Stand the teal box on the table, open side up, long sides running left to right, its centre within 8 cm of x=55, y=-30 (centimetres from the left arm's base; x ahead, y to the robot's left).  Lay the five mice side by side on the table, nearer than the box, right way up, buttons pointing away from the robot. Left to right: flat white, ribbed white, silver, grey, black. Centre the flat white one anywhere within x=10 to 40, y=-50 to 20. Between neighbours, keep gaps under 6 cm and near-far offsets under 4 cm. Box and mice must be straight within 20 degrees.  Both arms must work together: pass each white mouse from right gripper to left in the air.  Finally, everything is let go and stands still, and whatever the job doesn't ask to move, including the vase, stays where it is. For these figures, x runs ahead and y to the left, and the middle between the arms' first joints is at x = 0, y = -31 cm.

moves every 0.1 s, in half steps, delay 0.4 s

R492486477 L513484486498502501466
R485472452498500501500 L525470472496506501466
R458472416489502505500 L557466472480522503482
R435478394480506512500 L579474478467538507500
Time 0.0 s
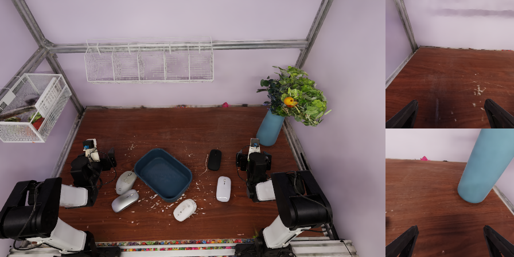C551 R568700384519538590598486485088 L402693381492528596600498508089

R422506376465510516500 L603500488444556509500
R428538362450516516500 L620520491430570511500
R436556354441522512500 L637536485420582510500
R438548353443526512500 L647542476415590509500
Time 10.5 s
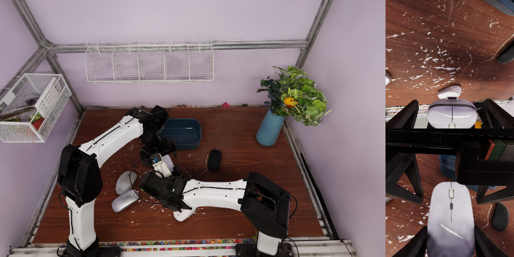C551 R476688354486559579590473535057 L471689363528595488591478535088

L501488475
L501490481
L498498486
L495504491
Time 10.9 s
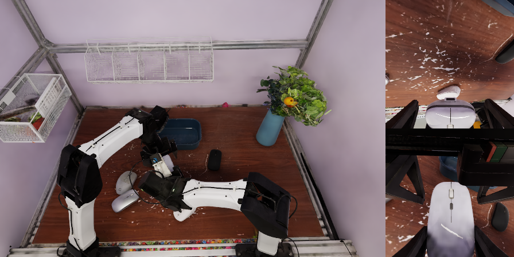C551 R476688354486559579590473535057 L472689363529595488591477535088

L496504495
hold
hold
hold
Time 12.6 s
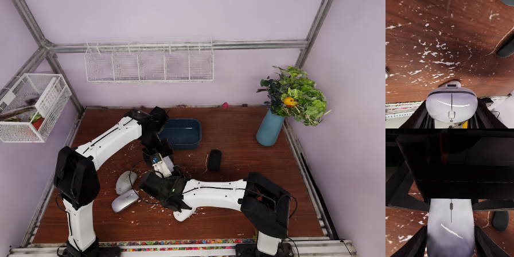C551 R476688354486559579590473536073 L472688360530594486591476535057

R644508553458538499500 L341548532487526514490
R656540577443546497500 L332554516484536517490
R647564580430550501500 L333556505484542517490
R626566573424550509500 L331558497482546517490
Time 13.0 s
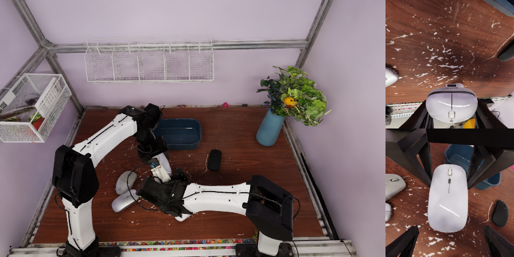C551 R477686349485561578589473538088 L464688364529595486591477535057

R612572568420554518500 L329562496480546518490
R611578563417556523500 L328568494479546520490
R603576548426552525500 L338578493480542518490
R592572539435546526500 L349584496483538515490
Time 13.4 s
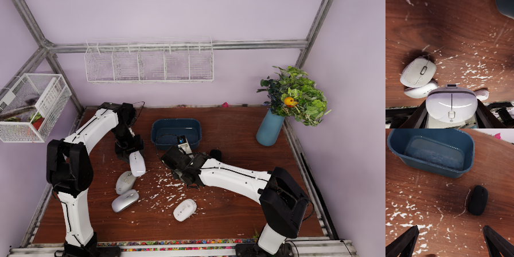C551 R501687366503577563597481518088 L438694369521595478595485527057

R561564512453530519500 L393588497488530510490
R537558500469516515500 L432594500493522506490
R514540484479506508500 L466580499495516504490
R501524481485502506500 L487562504499510502490
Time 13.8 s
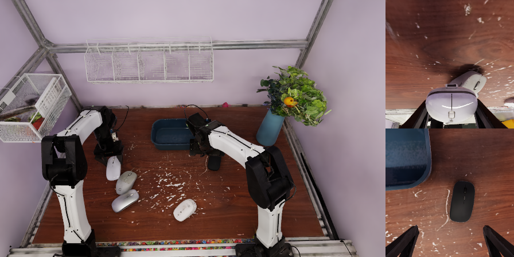C551 R520697384509594533599494491088 L412704369509594467599495512057

R503518481488500503500 L491540505501506502490
R504516484490500503500 L492526502
R506516484490502501500 L494520500
R506516484490502501500 L495518497
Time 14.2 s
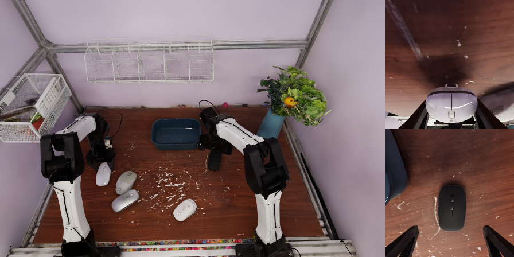C551 R527704387505598520598498481088 L402715368503593463600498504057

R506514484492500500500 L495516495494504502490
R504512486494500500500 L496516493494502502490
R506510490 L496512495
R506508492 L499506496
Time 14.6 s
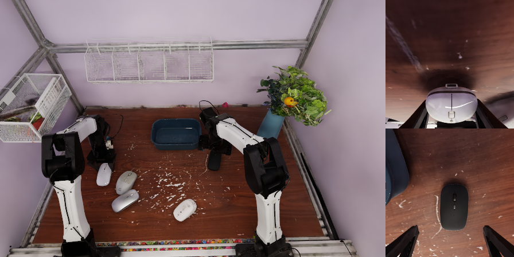C551 R526704387504598519598500481088 L401717369503594465600498503057

R505504495 L499506496
R505504496 L499506496
R504500499 L499506496
L499506496
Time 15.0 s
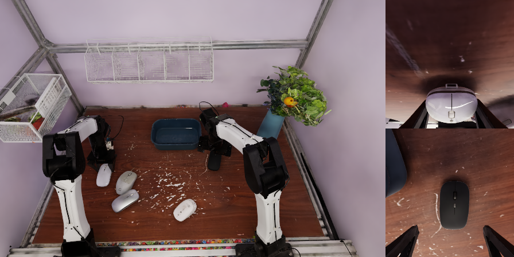C551 R526705385503599517598500482088 L401719369502593464600499502057

R501498504 L499506498
L499506498
L499506498
L499506498
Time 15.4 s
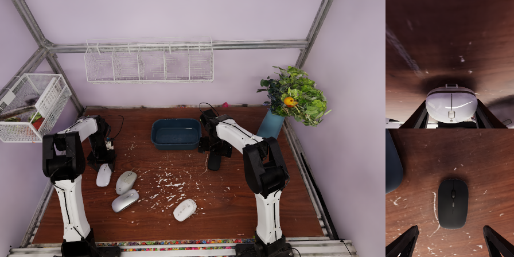C551 R526706385504599515598499481088 L401719369502593464600499502057

L499506498
R504528505500502500500 L499474498498500499533
R508560508500506500500 L499444498498500499533
R510582507 L517394493515514496529
R505588511 L533346493535526492500
R498560515 L577340477561542487500
R493532521509502504500 L619350465576554483500
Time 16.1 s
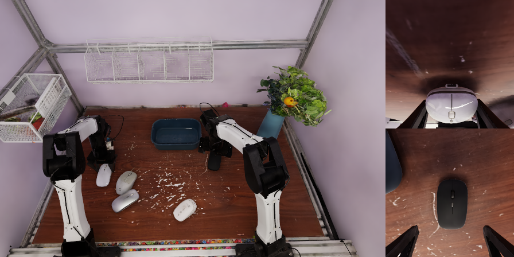C551 R527706385504599515598499481088 L401719369501593464600499502059

R493510519509502504500 L639418461580558480500
R494504514507502502500 L640480482579554478500
R496504509 L602520509563536478500
R497504505 L572526536549518482500
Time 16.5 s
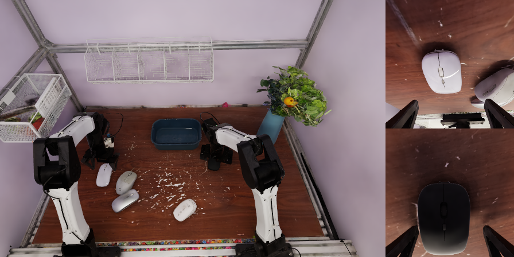C551 R529720384506599511598497480088 L406705364499596474599498488088

R497504505 L543498557541504484500
R497504505 L531476558535500484500
R497504503 L523466545527500486500
L520464534522498488500
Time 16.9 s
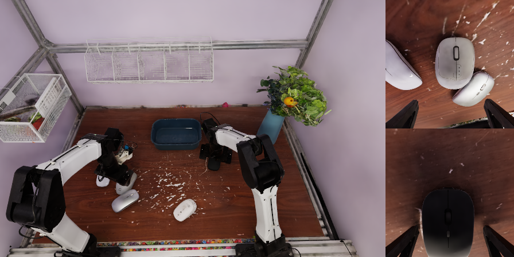C551 R529720385505599514598498480088 L424705351500600496592499460088

L520466528518498489500
L517466524518498489500
L517466522516498489500
L514470519514500492500
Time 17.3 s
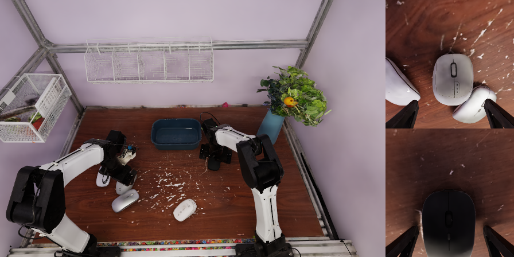C551 R528721386505599514598498479088 L426708355502600505591501458088

L510480512509500493500
L507492509
L504496505
L501498504
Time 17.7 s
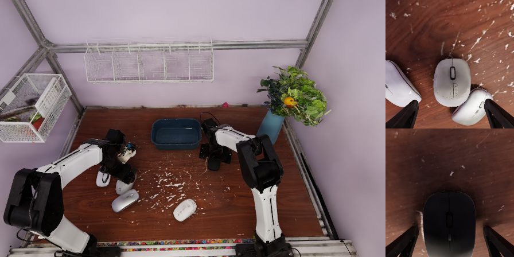C551 R528721386505599515598499478088 L427705357505599510591500459088

hold
hold
hold
hold
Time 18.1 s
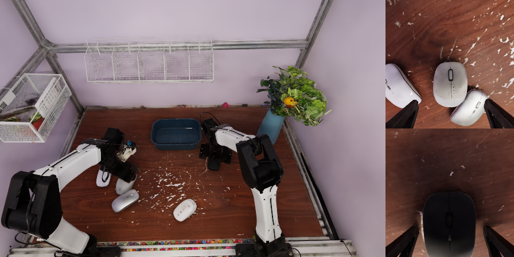C551 R528721386505599515598499478088 L428704358507599512591499459088

R502500499500500500460 L499530496
R502498499500500500460 L500562492499498502500
R499472498500498500460 L499586490
R497444497500498500460 L499598488494498502500
R462422475501488502460 L496578495
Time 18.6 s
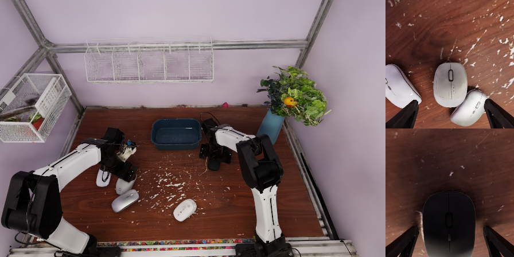C551 R528721386505599515598499478079 L428703358507599513591499459088

R428398458502480501460 L498554499
R387406436507468504490 L496532501
R365420424508464506490 L495524495
R380466427508470506490 L494526487495498504500
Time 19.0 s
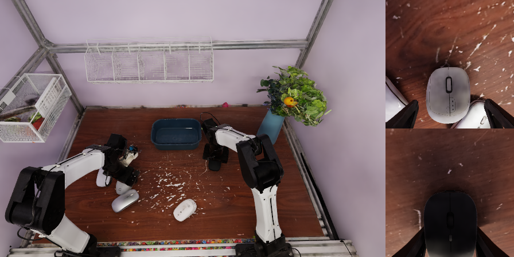C551 R529721385505599514598498478057 L429712357507599513591499459088

R406508437505478505490 L493526483493498504500
R449532464505490505490 L492526479491498505500
R475542490505498505490 L492526479491500505500
R489532511505504505490 L492522479491500505500
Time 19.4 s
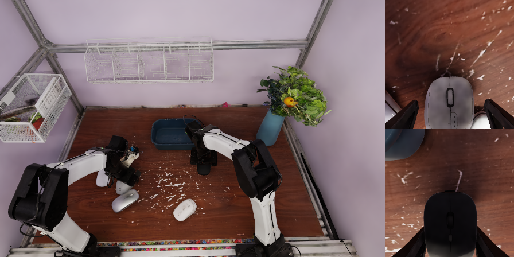C551 R511712374503599514600497496057 L429715359508598516591499459088

R490522517505504505490 L495514489
R492510515505502505490 L496504495
R495500512505502505490
R496496509
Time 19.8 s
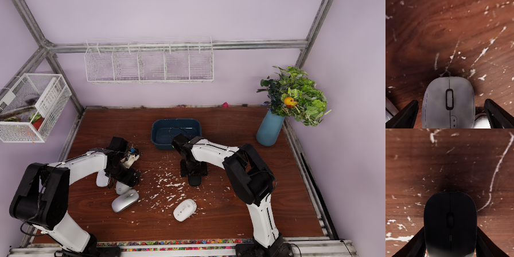C551 R503718366503599513600497505057 L429717358508599514592499460088

R498494509
R498494507
R500494506
R499494504
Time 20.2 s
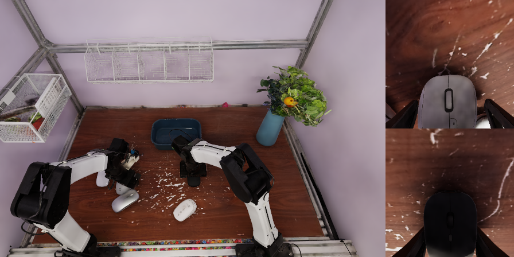C551 R502721367502599514600498504057 L429718357507599513592499460088

R499494504
R501494504
R501494504
R501494502
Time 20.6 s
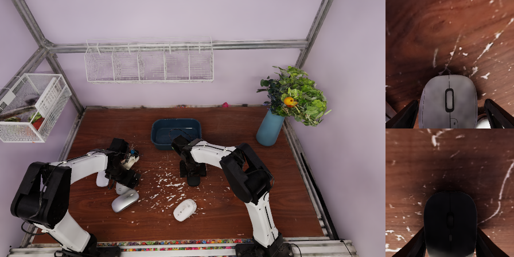C551 R502721367501599515600498504057 L429718357507599513592499460088

R498496501
R498496501
R498496501
R498496501
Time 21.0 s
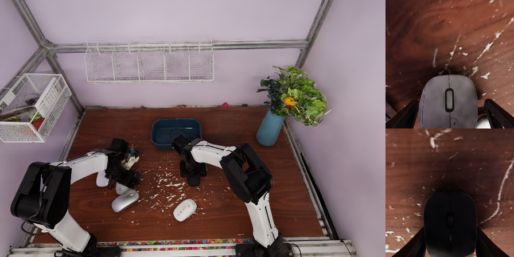C551 R502721367501599515600498503057 L429718357507599513592499460088

R498496501
R498496501
R498496501
R498472501500500500532 L501500502500500500460
R498448501500500500532 L501498502500500500460
R509404502502500501528 L500472506500500500460
R520370505 L500446515501500498460
R557366503 L543424529501488498460
R592380501 L587410544506478498460
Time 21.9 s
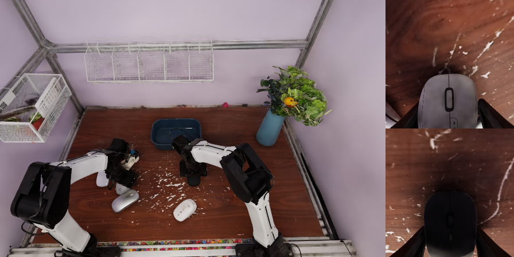C551 R502720367501599515600498503074 L428718357506599512592499460067

R616434493494496493500 L631424546508464498490
R619476488490492493500 L645456536501452498490
R593510482490490493500 L640494525494440502490
R567524481488488495500 L636508526494434502490
